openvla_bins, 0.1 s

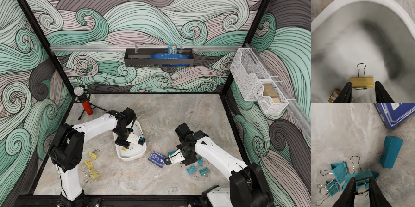R 142 287 832, -8 59 80, -36 -77 53, 18. L -152 231 906, 14 69 70, -32 71 -63, 37. Camera 893, 0 -66 -75

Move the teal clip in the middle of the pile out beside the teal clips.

128 131 131 127 128 127 0 128 129 129 128 128 128 103
